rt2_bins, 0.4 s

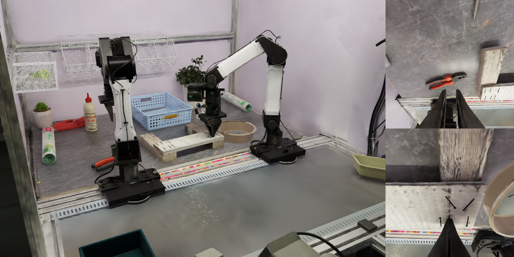R 140 -92 62, -1 -1 -100, 9 -100 1, 0. L 281 274 147, -1 0 -100, -3 -100 0, 20. Camera -931 530 587, 83 -41 -38, -44 -90 0

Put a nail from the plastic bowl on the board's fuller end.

0 128 128 128 128 128 128 255 128 128 128 128 128 128 201
